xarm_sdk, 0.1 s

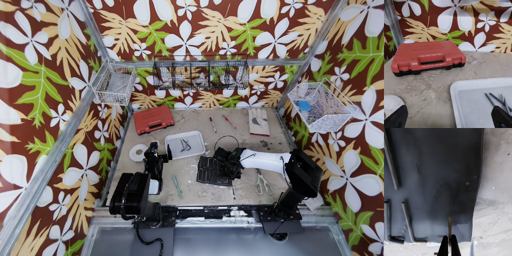R 184 -81 38, 0 1 -100, -18 -98 -1, 2. L 345 290 125, 98 1 -18, 2 -100 3, 94. Camera -118 114 892, 61 -1 -79, -5 -100 -2
right.set_servo_cartesian([183.5, -81.4, 37.5, -179.6, -0.1, -10.2])
right.set_gripper_position(17)
left.set_servo_cartesian([344.8, 289.6, 125.0, 170.8, -79.6, 10.2])
left.set_gripper_position(850)

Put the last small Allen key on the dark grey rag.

right.set_servo_cartesian([183.6, -80.4, 23.7, -180.8, 0.6, -10.2])
right.set_gripper_position(0)
left.set_servo_cartesian([344.9, 289.5, 125.3, 171.2, -79.6, 9.8])
